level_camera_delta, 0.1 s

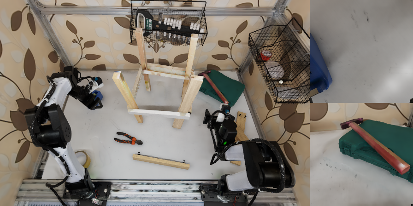R 316 772 453, 8 25 96, 99 4 -10, 93. L -315 757 510, 33 92 20, 73 -11 -67, 89. Camera 873, 0 83 55, 100 0 0

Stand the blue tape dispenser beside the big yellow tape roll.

R500500500 L463504548495459513501
